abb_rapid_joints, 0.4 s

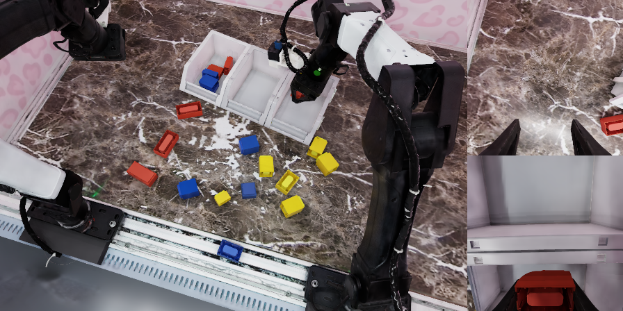R joints 22 127 107 -62 -10 -55, 419 -103 71, 4 22 -97, 98 -22 -1, 47. L joints 2 83 65 -49 -6 -13, 336 334 151, 38 12 -92, 29 -96 0, 52. Camera -93 -75 714, 42 11 -90, 27 -96 1
T_ROB_R: MoveAbsJ [22.2,127.4,107.3,-61.8,-10.1,-55.2], vmax, fine, tool0;
T_ROB_R: g_MoveTo 46.6;
T_ROB_L: MoveAbsJ [2.0,83.0,65.1,-48.7,-5.7,-13.3], vmax, fine, tool0;
T_ROB_L: g_MoveTo 51.6;

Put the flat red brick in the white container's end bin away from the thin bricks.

T_ROB_R: MoveAbsJ [22.2,128.8,103.7,-55.5,-11.6,-55.9], vmax, fine, tool0;
T_ROB_R: g_MoveTo 2.3;
T_ROB_L: g_MoveTo 51.4;
